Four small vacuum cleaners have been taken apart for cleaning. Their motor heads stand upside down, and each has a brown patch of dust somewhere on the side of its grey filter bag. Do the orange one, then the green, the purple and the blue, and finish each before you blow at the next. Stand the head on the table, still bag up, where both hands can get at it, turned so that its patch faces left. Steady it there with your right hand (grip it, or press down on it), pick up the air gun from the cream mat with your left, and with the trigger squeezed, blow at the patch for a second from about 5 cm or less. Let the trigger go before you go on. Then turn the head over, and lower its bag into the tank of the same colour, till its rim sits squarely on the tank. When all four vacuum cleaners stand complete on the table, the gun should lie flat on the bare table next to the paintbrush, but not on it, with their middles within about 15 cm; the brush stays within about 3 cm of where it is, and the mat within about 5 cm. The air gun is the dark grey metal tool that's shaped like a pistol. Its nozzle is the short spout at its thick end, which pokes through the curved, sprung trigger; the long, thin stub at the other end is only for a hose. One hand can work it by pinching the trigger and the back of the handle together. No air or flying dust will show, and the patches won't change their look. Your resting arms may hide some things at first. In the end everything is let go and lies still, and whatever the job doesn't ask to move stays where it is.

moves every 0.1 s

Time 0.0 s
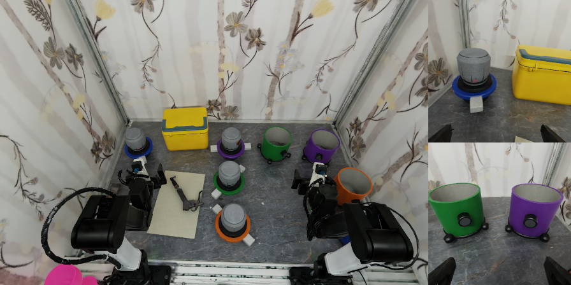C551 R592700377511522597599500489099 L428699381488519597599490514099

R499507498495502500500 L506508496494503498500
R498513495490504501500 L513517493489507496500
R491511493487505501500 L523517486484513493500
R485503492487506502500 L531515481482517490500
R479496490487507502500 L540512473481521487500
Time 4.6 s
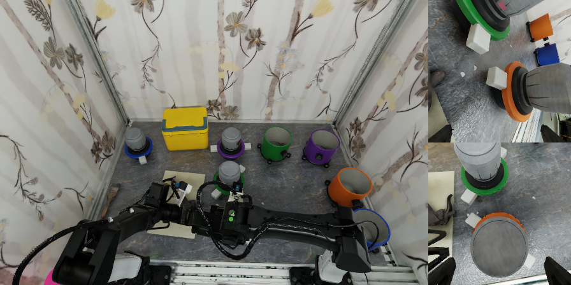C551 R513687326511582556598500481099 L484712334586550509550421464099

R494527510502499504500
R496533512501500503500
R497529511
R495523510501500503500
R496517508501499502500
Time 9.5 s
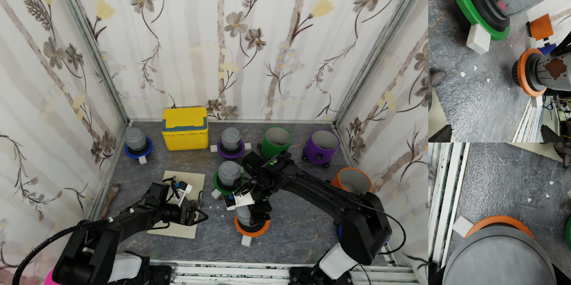C551 R526697332472594481472511595088 L484712334586551509550421464099

R484466491497456528490
R486466489496461527490
R487467487495465525490
R487467486495472523490
R487466485494477522490
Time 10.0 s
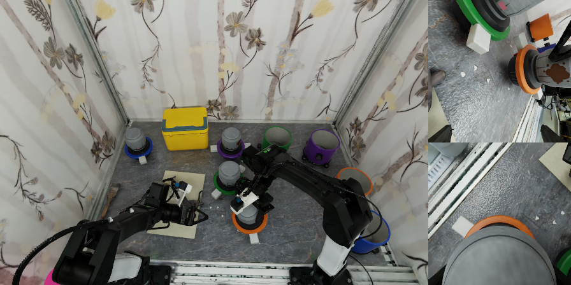C551 R526698333473590465433509574088 L484712334586551509550421464099

R486466486494484520490
R486466487493490518490
R486466487493495517490
R486466486493498515490
R486466486493500515490
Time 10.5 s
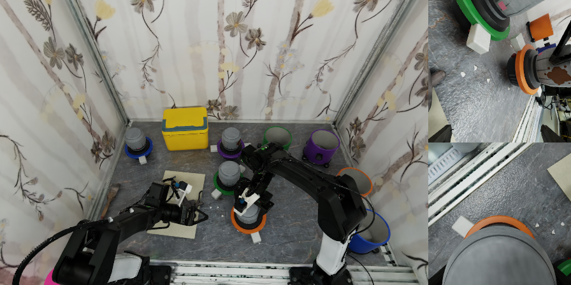C551 R527698333474588461424506565088 L484712334586551509550421464099

R486466486493501514490
R486466486493501514490
R486468487493502513490
R488473487494502512490
R490478488494502510490
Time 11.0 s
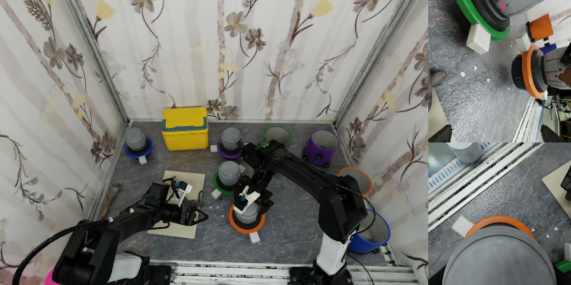C551 R525694332469586458424504565088 L484712334586551509550421464099

R491483490495502509490
R492488493496501507490
R492493497498501506490
R494496499499501504490
R495498501500501503490
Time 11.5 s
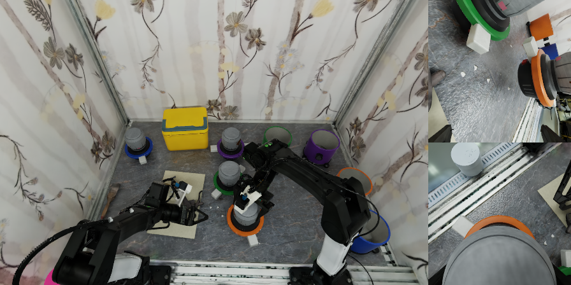C551 R524690329464582455424503565088 L484712334586551509550421464099

R497499501
R498500502
R498501502
R498501502
R499502502
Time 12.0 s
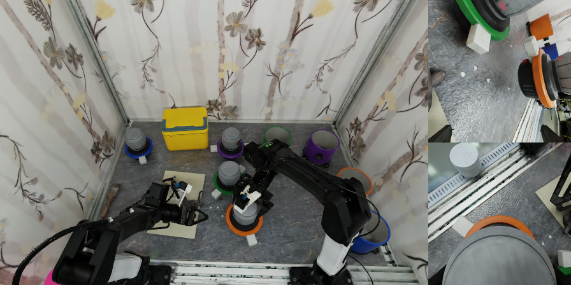C551 R523690330463582456424501565088 L484712334586551509550421464099

hold
hold
hold
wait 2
R507503504500503500490 L495503498494496506500
R513505508501505500490 L490506497489493511500
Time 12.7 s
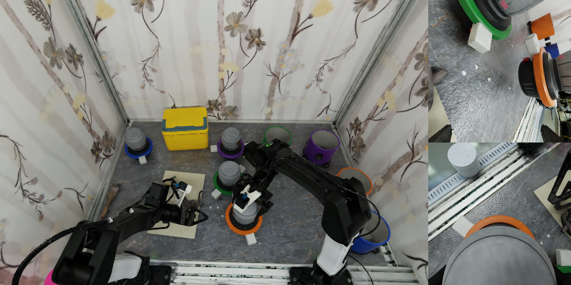C551 R523690331462582457425500567088 L483712333585553509552422466099

R525511514501510500490 L483502502484486521500
R534516517501512500490 L477497510481480528500
R531521515501511499490 L474490521481475536500
R523524512501508499490 L469490525479471541500
R510524506 L467493526477470544500
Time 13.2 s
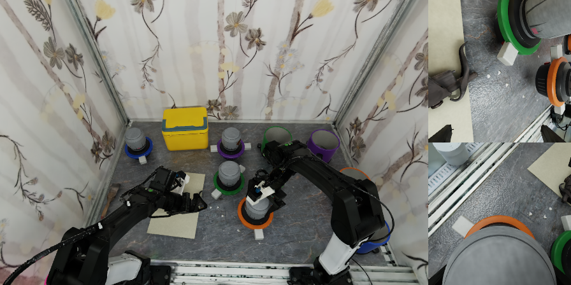C551 R535695337454581464439500579088 L479705342560579515580441489099

R504523501 L464498526475468545500
R501519499501498499490 L463503524476468545500
R501517498 L463502524478469545500
R501515498500497499490 L474514524484475536500
R501515498500497499490 L484525525490481527500
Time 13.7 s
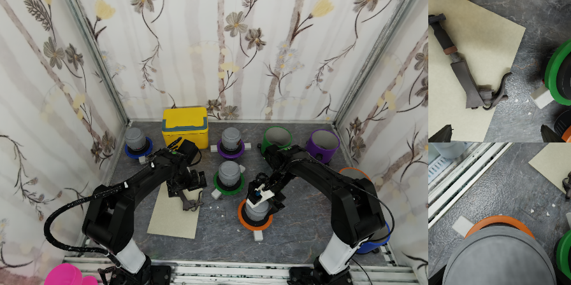C551 R535700337454581465439499579088 L474704357516598507596483524099

R501514497499497498490 L485531509492487518500
R501514496498497498490 L485529497493491513500
R501512496498498498490 L487517495496494508500
R502512496498498498490 L490511495497495506500
R502512496498498498490 L492508497497496505500
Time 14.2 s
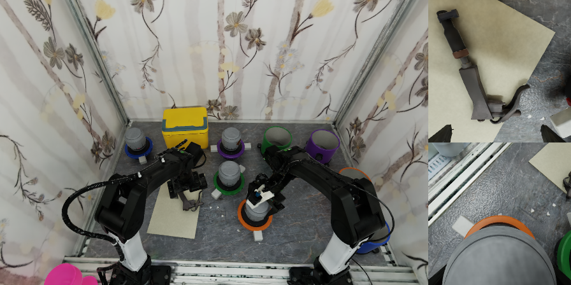C551 R535701337453582466439498579088 L472711358506600503595494530099

R501511496498498498490 L493507498498496504500
R501510496498498498490 L493506498498496504500
R501509497498498498490 L493507498497496504500
R502508498498498498490 L494506498497497504500
R502507499 L495505497497498503500
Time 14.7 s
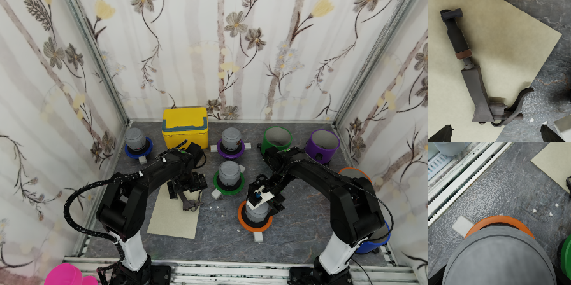C551 R535702337454581465438499579088 L471712358504600502595496532099

R502505499 L496502498
R502505499 L498499499
R502505499
R502505500
R502505499
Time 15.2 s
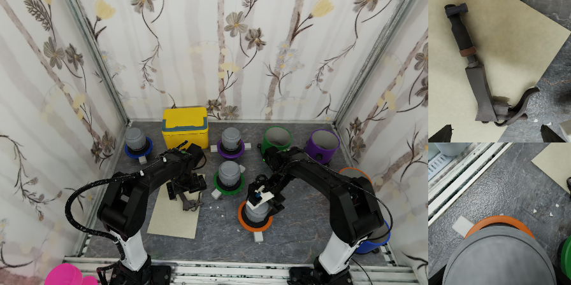C551 R535702337454581464438499578088 L470713357502600500594498533099

R502505499 L501499501
R502505499 L501499502
R502505499 L501499502
R502505499 L501499502
R502504499 L501499501
R502504499
R502504499
R502504499
R502504499 L502505504502500499500
R502504499 L503511508504500498500
R502504499 L501523506503500499500
R502504499 L499535501
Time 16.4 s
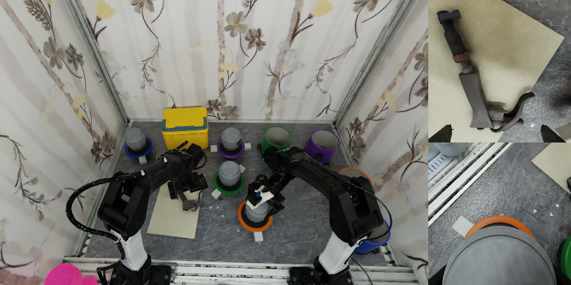C551 R535702337454581464438500578088 L471716359503600503594496533099

R502504499 L496537497499500501500
R502504499 L496532499
R502504499 L497521505501500500500
R502504499 L497515507
R502504499 L496510505
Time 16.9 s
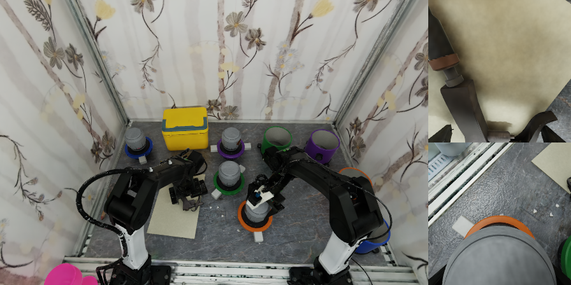C551 R535702337454581464438500578088 L471725358502600501594497533099

R502504499 L495507502
R502504499 L495504501
R502504499 L495504500
R502504499 L495504500
R502504499 L495504500
R502504499 L496504500
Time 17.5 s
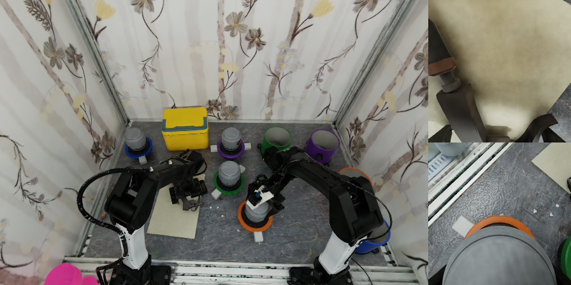C551 R535702337454581464438500578088 L471726359503600502595497532099

R502504499 L496503500
R502504499 L495502499
R502504499 L495501499
R502504499 L496501499
R502504499 L496500499
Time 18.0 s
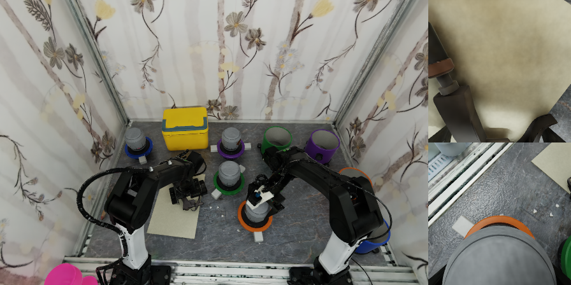C551 R535702337454581464438500578088 L471726359504600502595496532099

R502504499 L496500499
R502504499 L496500499
R502504499 L496500499
R502504499 L496500499
R502504499 L496500499
R502504499 L496500499
R502504499 L497500499
R502504499 L497500498
R502504499 L497500498
R502504499 L497500498
R502504499 L497500498
R502504499 L497500499
R502504499 L497500498
R502504499 L498500499
R502504499 L498500499
R502504499 L498500499
R502504499 L498500499
R502504499 L498500499
R502504499 L498500498499500501460
R502504499 L498500499499500501460
R502504499 L500501498499501501460
R502504499 L504501498499502499462
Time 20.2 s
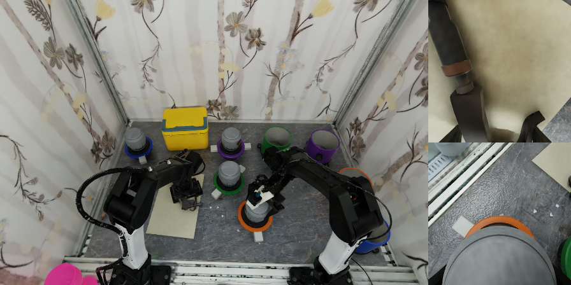C551 R535702337454581464438500578088 L468726359500600502594499535076

R502504499 L507501498499503498470
R502504499 L508501499499503497477
R502504499 L508501499499503497479
R502504499 L508501499499503497480
R502504499 L508501499499503497480
R502504499 L508501499499502497490
